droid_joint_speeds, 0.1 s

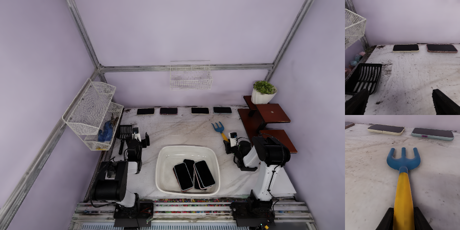R joints -3 117 26 68 -16 -7, 409 -275 12, 89 23 -40, 25 -97 1, 23. L joints -1 86 21 52 -7 2, 392 315 133, 96 11 -24, 9 -99 -6, 89. Camera -130 83 911, 66 2 -75, 0 -100 -2

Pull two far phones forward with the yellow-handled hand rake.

[-0.01, 0.04, 0.00, 0.05, -0.02, 0.00, 1.00, 0.00, 0.00, 0.00, 0.00, 0.00, 0.00, 0.00]
